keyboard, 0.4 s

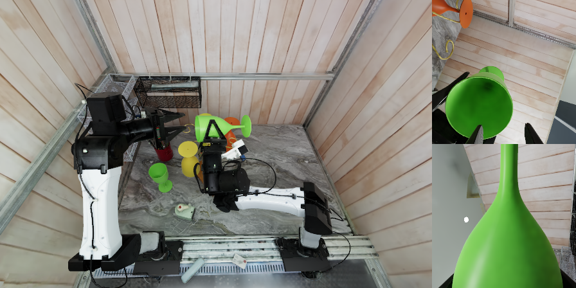R -20 400 388, -8 -39 92, -24 90 36, 77. L -103 359 376, 83 22 51, 3 -93 36, 36. Camera 882, 0 78 63, 100 0 0

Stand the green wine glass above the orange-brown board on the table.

R> a1 f1 w1 x10
